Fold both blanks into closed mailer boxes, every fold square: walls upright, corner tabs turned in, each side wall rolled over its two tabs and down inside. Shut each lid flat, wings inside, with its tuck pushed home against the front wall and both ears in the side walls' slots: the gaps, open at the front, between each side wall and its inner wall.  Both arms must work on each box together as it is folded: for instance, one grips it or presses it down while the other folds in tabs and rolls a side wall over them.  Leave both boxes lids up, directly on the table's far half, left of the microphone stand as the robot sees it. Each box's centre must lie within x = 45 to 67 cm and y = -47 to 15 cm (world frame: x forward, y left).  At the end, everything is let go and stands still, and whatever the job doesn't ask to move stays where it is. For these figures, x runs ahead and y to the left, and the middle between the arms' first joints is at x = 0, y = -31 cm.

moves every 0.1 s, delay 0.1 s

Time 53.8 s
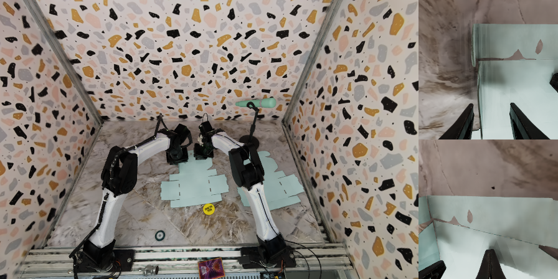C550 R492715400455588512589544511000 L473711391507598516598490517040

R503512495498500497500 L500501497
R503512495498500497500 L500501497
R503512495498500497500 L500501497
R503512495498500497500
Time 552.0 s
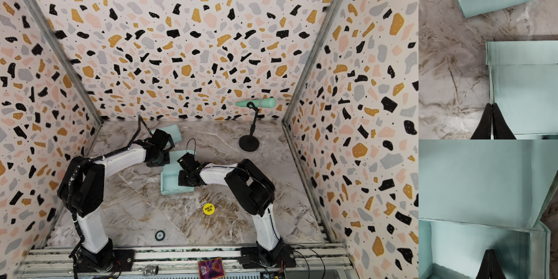C550 R480715364463588529593535511000 L452699385496590543599497514001

R497419506507501507500
R493425511510501509500
R493424511510501509500
R508438513506500510500
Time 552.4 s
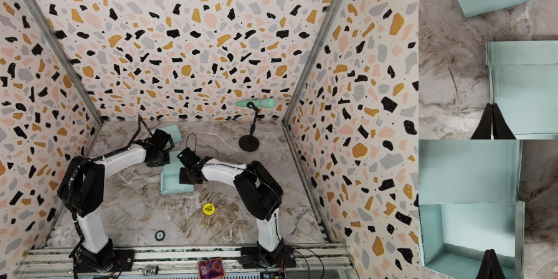C550 R481704362464589528593534511000 L452699385496590542599497514001

R522443515503499512500
R533445519502499515500
R523452515504498513500
R521461509503495513500
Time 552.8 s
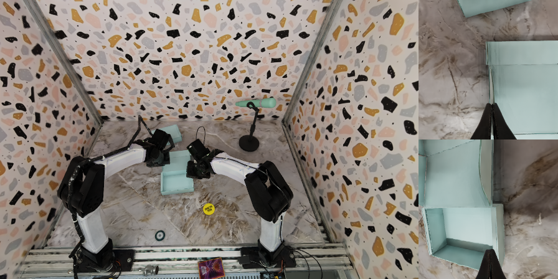C550 R493698367461589525592539505000 L452699385496591542599497514001

R522467506502493514500
R522469505501493514500
R518470520501494516500
R506473530502492519500
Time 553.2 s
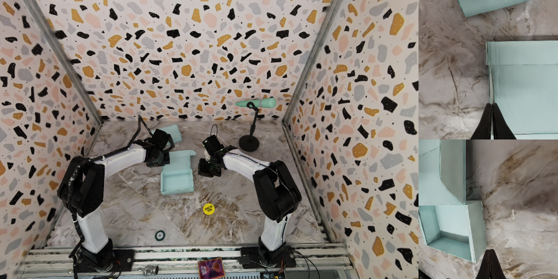C550 R502699367455588516589545503000 L452699385496591542599497514001

R492478538501490521500
R483482544500490522500
R481481544499489523500
R482477542499489524500
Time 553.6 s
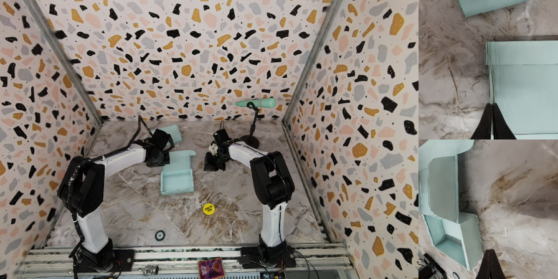C550 R502704378442581504581558502000 L452699385496591542599497514001

R483475539500490524500
R484476533501491522500
R485474522502493517500
R482473514504495513500
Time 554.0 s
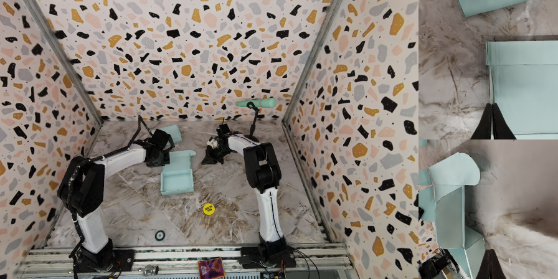C550 R499707388429571494571571501000 L452699385496591542599497514001

R481472511507496510500
R480473512508497508500
R483473514508498507500
R482474514509499507500
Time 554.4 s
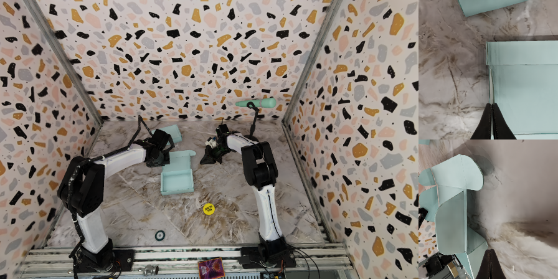C550 R497708388428569492569573501000 L452699385497591542599497514001

R483474515509499507500
R483475516509499507500
R483476517508499506500
R482476517509499506500
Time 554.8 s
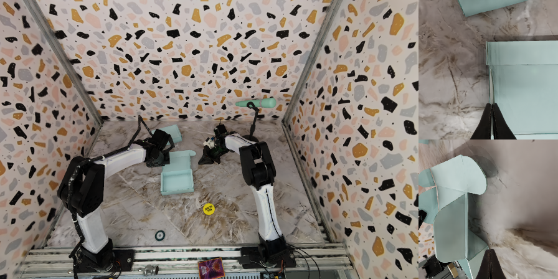C550 R495709388428568492569573501000 L452699385497591542599497514001

R483473517509500506500
R486472515509500506500
R488471515509500506500
R490471516509500506500
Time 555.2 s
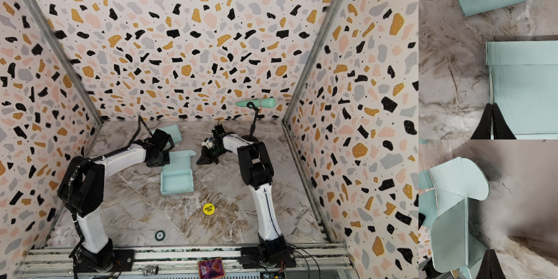C550 R493710388427568491568573500000 L452699385497591542599497514001

R490471516510499506500
R490471515510499506500
R491474513509499506500
R493480507506499505500
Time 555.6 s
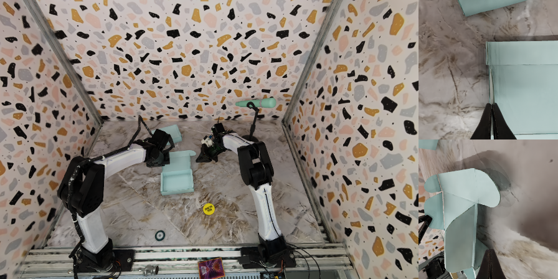C550 R492707392426567495566575504000 L452699384497591542599497514001

R496484503504500503500
R497486502503500502500
R499487501
R500489501
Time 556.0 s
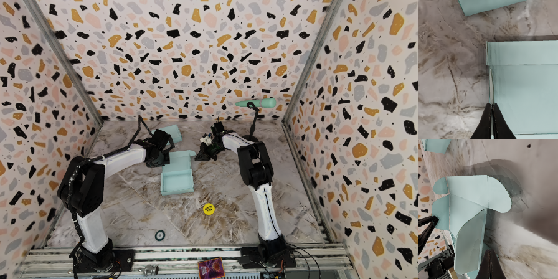C550 R491705392424565495565576505000 L451699384497591542599497514001

R500491501
R500496500
hold
R501502500
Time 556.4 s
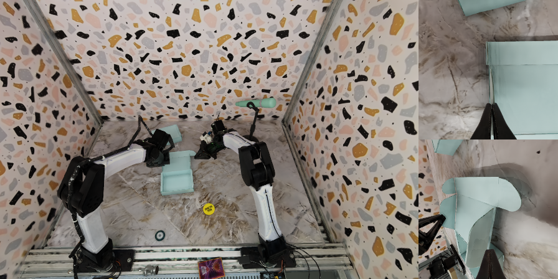C550 R491702392424564497564576507000 L451699384497591542599497514001

R501502500
R501502500
R501502500
R501502500
R501502500
R501502500
R501502500
R501502500
R501502500
R500502499
R496502497
R492503494
R488504491
R485505489
R484505490
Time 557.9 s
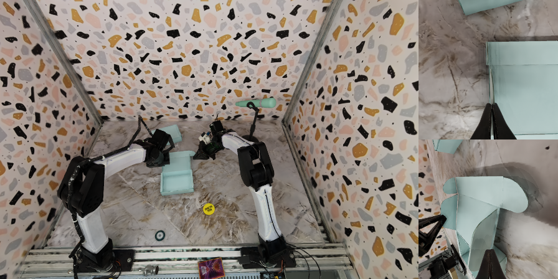C550 R488703390423564495564577507000 L451699384496591541599497514001

R484501495
R490499500
R496499501
R515499503
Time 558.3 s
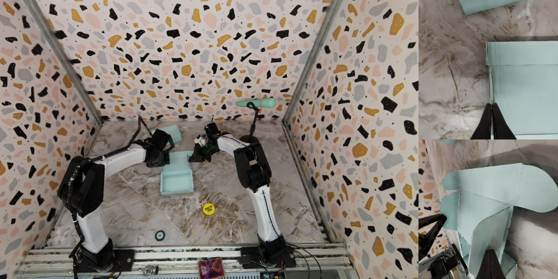C550 R483703388423564494563577506000 L451699384496591541599497514001

R531499504
R530500502
R525510501 L501499501500500500522
R514520496 L501499501500500500522
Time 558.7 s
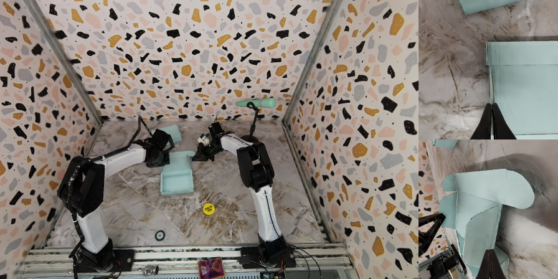C550 R490703391423564497564577506000 L451700383496592540599498514007

R506529492 L501497503501500500514
R504531494 L504487512507500498500
R502524497 L505472514509500497500
R501520498 L505460514509500497500
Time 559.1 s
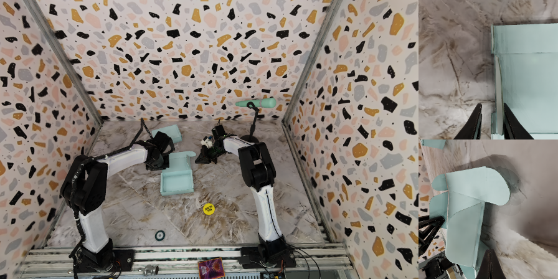C550 R492708389423564497564576506000 L450703381494594534599501514022

R501518497 L504453513508500497500
R501518496 L503449511508500497500
R502519495498498499500 L506457493506500499500
R502519494497498499500 L510467475504500500500
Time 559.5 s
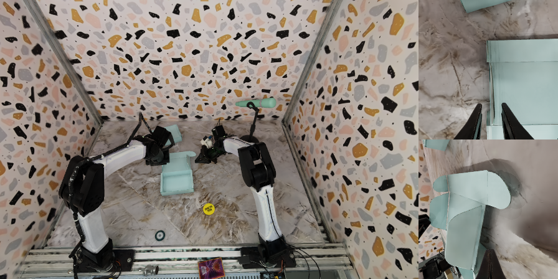C550 R491708390423564498564577508000 L452694383496593537599499514022

R502518494497499499500 L512473464503499501500
R501514495497499499500 L512482458503498501492
R501507497 L509489458502496502492
L504492468502495502495
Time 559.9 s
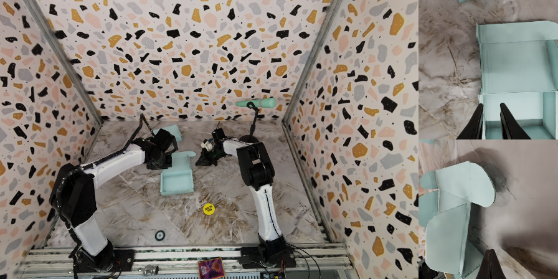C550 R492713388424565496565576507000 L458690370497593537599499510014

R499497501 L508495472503495502495
R499497501 L511498472504495502495
R499497501 L509497477504495502500
R500497501 L518497491506496501491
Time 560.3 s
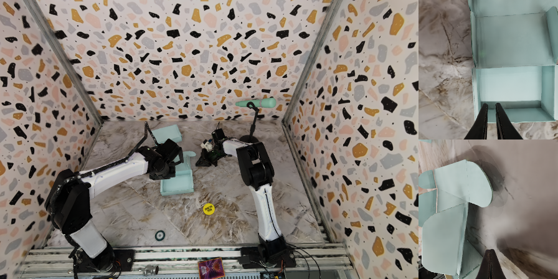C550 R492713388424565495564576507000 L463692359494594535599502510008

R499498501 L525496505509495500492
R500498501 L520496510509495500500
R500498501 L515496512506516509500
R500498501 L505493512504537518500
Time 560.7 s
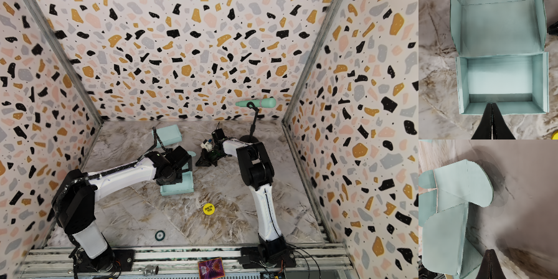C550 R492713388424565495564576507000 L469694357493593537600504508000

R499498501 L502490512503554525500
L502490511501564529500
L502491511501569531500
L502491510500571532500
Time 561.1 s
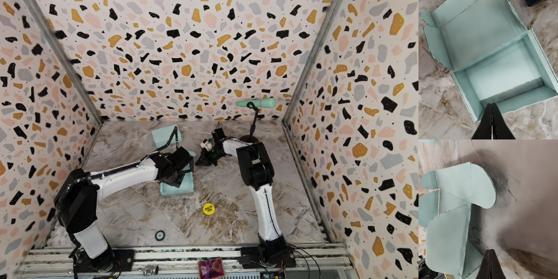C550 R492712389424565496564576508000 L469694357492592538585526454000

L502491510500572533500
L502491510500573533500
L508501514504555519500
L514511518506537504500
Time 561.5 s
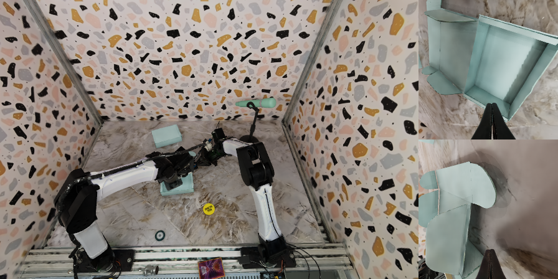C550 R492712389424565496564576507000 L469694357493592539527540412000

L515517519507523492500
L516516518507516484500
L517506517508511485500
L518494515508507487500
